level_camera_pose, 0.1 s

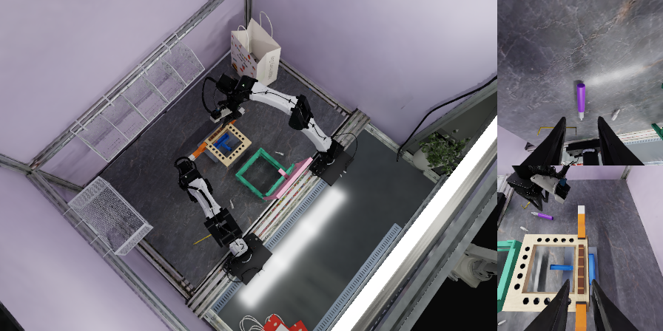R -116 1311 554, -49 71 -51, -72 0 70, 29. L -198 1413 253, 4 100 -7, 88 0 47, 41. Camera 1498, 0 96 27, 100 0 0
R471828389451571449428500570029 L450853313504600493588500547041

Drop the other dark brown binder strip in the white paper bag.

R471828389451571449428500570028 L452855310508599485588500548040
